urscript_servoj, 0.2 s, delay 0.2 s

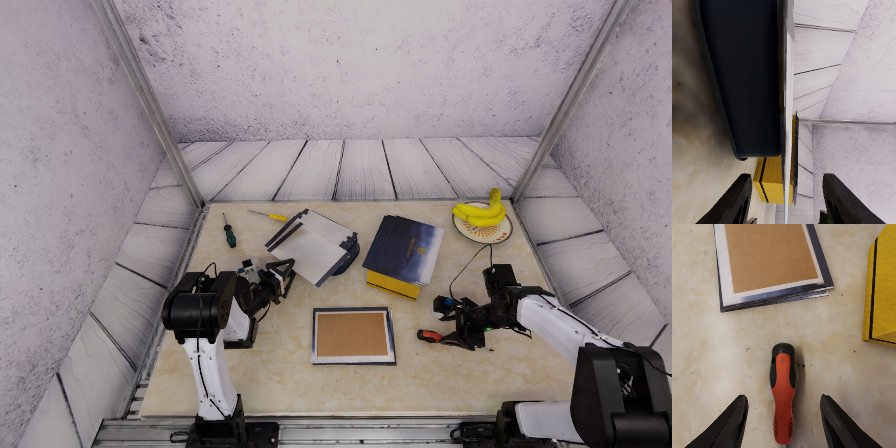R joints 1 78 41 -44 -37 -75, 229 -200 69, 12 60 -79, 98 -20 0, 54. L joints 1 117 27 82 38 -86, 405 202 84, 78 -62 -10, 8 -6 100, 49. Camera -130 58 880, 66 1 -75, 0 -100 -2
servoj([0.0126, 1.3641, 0.7117, -0.7763, -0.6501, -1.3095]) # right
rq_move(95) # right
servoj([0.0142, 2.0446, 0.4755, 1.4381, 0.6706, -1.5033]) # left
rq_move(110) # left

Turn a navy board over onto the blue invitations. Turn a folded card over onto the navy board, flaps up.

servoj([0.0126, 1.3639, 0.7117, -0.7763, -0.6501, -1.3055]) # right
rq_move(91) # right
servoj([0.0124, 2.0486, 0.4759, 1.4436, 0.6775, -1.5032]) # left
rq_move(255) # left
